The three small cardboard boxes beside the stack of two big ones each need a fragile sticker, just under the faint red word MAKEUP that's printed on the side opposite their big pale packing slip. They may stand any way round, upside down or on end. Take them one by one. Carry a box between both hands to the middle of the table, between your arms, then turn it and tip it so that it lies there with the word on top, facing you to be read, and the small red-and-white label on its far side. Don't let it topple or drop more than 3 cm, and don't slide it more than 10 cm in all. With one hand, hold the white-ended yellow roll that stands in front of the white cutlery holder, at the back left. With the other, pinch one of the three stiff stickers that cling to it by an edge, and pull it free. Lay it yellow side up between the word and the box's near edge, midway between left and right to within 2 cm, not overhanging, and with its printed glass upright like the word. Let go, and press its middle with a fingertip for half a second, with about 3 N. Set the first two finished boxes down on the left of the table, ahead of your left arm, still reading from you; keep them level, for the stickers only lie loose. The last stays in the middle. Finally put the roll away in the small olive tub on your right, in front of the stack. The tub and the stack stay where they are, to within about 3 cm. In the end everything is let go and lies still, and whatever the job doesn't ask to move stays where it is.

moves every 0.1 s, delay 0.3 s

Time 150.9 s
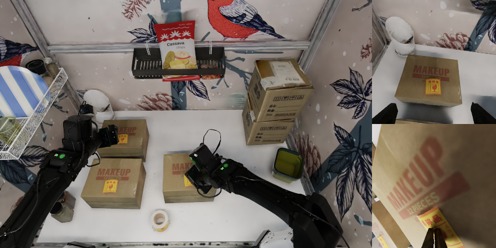C550 R504694341458584534564553445000 L424653371499550587599488508082

R506514494497499496500
R505512495497499497500
R505505495498500497500
R504497496499500498500
R505485495499499497500
R506473495499498496500
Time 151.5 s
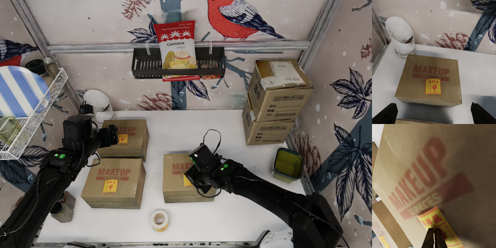C550 R503694342457584534564555446000 L424653371499550587599488508082

R501468485500491492500
R495467476501484489500
R484477462500475484500
R477486453499470479500
R472501452498467476540
R471509455498466474540
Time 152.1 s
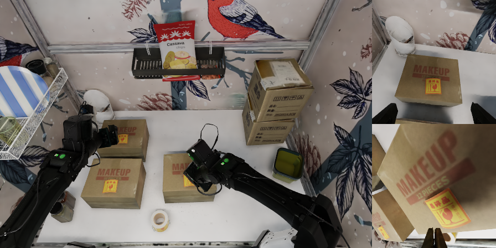C550 R501685336461588528574548454000 L424654371498550587599488508082

R468520461499464475540
R464525465500463477540
R463534469500463480534
R464540472499463482515
R475540480499470485500
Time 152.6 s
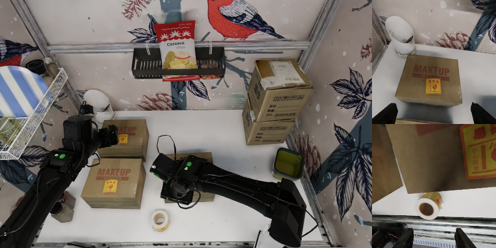C550 R485692318481598508598520493065 L424654371498550587599488508082

R484537486498475487500
R493519493500485492500
R496503498501491497500
R498493499502495500500
R498490499502497501500
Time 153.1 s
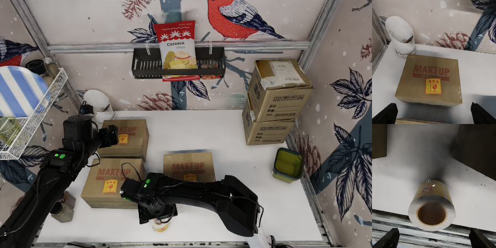C550 R475710310500600500596500528080 L424654371498550587599488508082

R498490499502497501500
R498490499
R498491499
R499493499
R500494500
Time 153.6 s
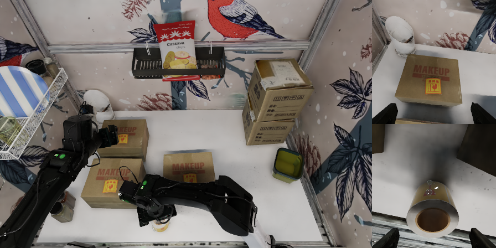C550 R474710310501600500595499531080 L424654371498550587599488508082

R500495501
R499495501
R499496501
R499497500
R500498500
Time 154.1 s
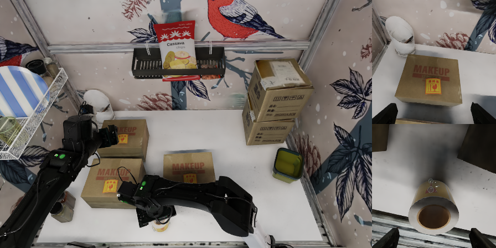C550 R474710309501600501595498532080 L424654370498550587599488508082

hold
hold
hold
hold
hold
